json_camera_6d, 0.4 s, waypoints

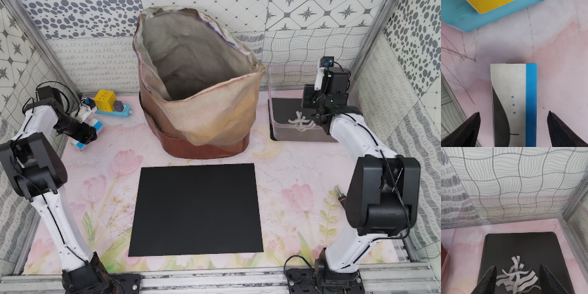R 300 -181 862, 8 -46 88, 100 5 -6, 43. L -505 -53 1012, 4 20 98, 88 46 -13, 74. Camera 850, -3 -54 -84
{"right": {"position": [0.300, -0.181, 0.862], "rotation": [0.014, -0.886, -0.463, 0.997, 0.050, -0.064], "gripper": 0.043}, "left": {"position": [-0.505, -0.053, 1.012], "rotation": [0.474, -0.867, 0.156, 0.880, 0.458, -0.128], "gripper": 0.074}}

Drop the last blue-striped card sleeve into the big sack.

{"right": {"position": [0.300, -0.182, 0.862], "rotation": [0.010, -0.885, -0.465, 0.997, 0.044, -0.063], "gripper": 0.044}, "left": {"position": [-0.505, -0.048, 1.022], "rotation": [0.463, -0.870, 0.170, 0.886, 0.448, -0.121], "gripper": 0.075}}
